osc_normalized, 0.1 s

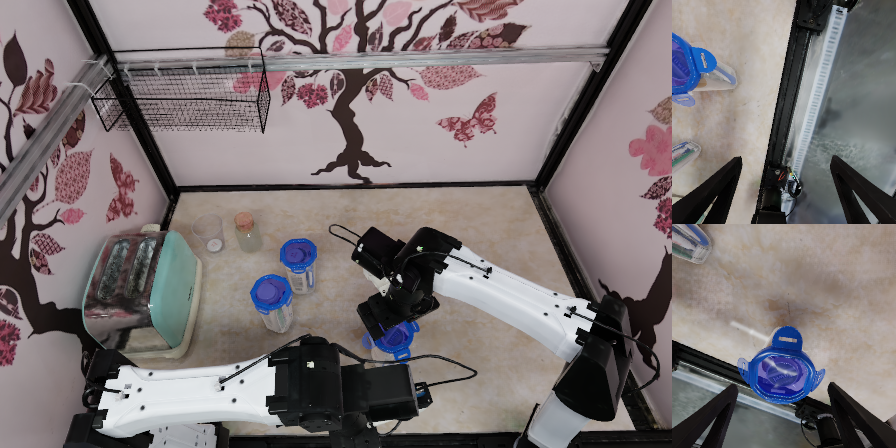R 211 -46 179, 7 8 -99, 45 -89 -4, 91. L 17 25 219, 5 -24 -97, -98 -20 0, 91. Camera -125 51 882, 64 1 -77, -1 -100 -2

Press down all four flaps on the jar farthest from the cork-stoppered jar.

[-0.004, 0.003, -0.009, -0.010, 0.005, -0.008, -1.00, 0.000, 0.000, 0.000, 0.000, 0.000, 0.000, -1.00]
